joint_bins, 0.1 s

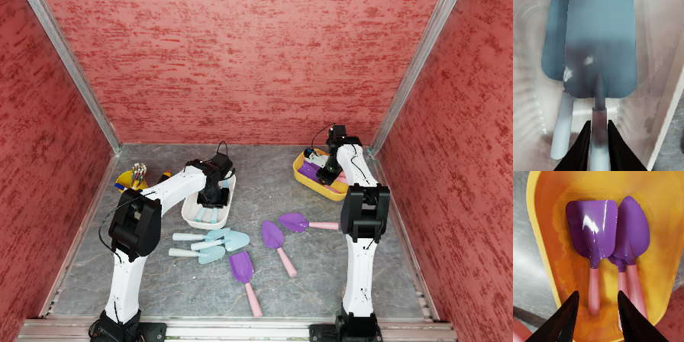R joints -2 136 124 -63 -1 -52, 522 -316 73, 25 0 -97, 76 -62 20, 47. L joints -28 126 102 -57 -3 -23, 407 93 44, 15 -3 -99, -9 -100 2, 21. Camera -118 -45 892, 63 0 -78, 1 -100 1

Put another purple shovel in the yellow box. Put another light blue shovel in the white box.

127 109 106 121 120 105 137 128 128 127 129 128 128 0
